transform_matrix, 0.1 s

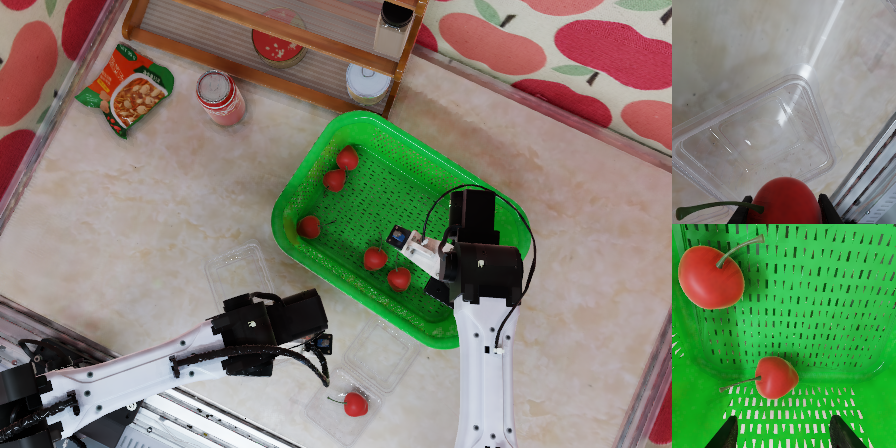R 419 -168 95, 3 -12 -99, 100 -9 4, 56. L 184 69 80, -23 -2 -97, -90 -38 22, 37. Camera 335 -3 966, 9 4 -100, 43 -90 0
right matrix: 0.093 0.995 0.026 0.419 0.989 -0.090 -0.117 -0.168 -0.114 0.037 -0.993 0.095; gripper: 0.056
left matrix: 0.378 -0.896 -0.232 0.184 -0.923 -0.385 -0.016 0.069 -0.075 0.221 -0.972 0.080; gripper: 0.037

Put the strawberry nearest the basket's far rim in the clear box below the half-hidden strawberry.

right matrix: 0.111 0.994 -0.019 0.416 0.980 -0.113 -0.165 -0.176 -0.166 0.000 -0.986 0.085; gripper: 0.055
left gripper: 0.034
